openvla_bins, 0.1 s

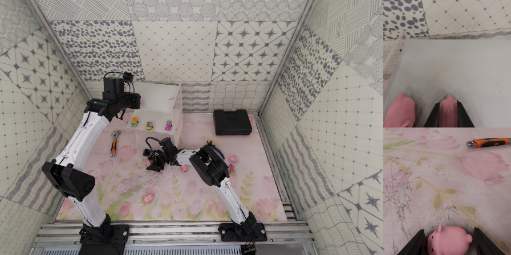R -242 206 973, -85 34 41, -1 -78 63, 62. L -261 -141 810, 15 -31 94, 98 14 -12, 22. Camera 903, 1 -63 -77

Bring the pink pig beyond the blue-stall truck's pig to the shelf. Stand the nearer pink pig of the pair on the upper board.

128 128 128 128 128 128 173 129 128 128 128 127 129 143
